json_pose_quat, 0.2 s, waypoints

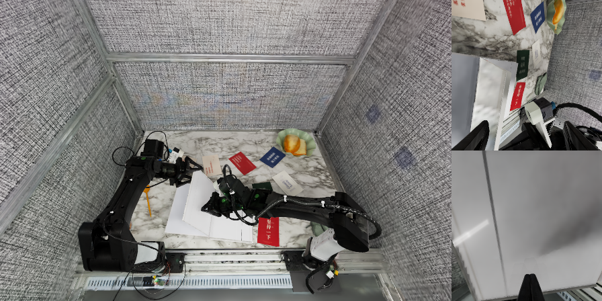R 156 120 160, 8 81 -59, -6 -58 -81, 0. L 275 160 226, 22 -82 -53, 14 -51 85, 75. Camera -141 52 868, 64 -2 -77, -2 -100 2
{"right": {"position": [0.156, 0.120, 0.160], "rotation": [0.454, -0.890, 0.045, -0.022], "gripper": 0.000}, "left": {"position": [0.275, 0.160, 0.226], "rotation": [0.479, 0.868, 0.114, 0.064], "gripper": 0.075}}

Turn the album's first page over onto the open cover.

{"right": {"position": [0.155, 0.090, 0.169], "rotation": [0.454, -0.890, 0.044, -0.021]}, "left": {"position": [0.275, 0.158, 0.218], "rotation": [0.441, 0.888, 0.117, 0.061], "gripper": 0.070}}
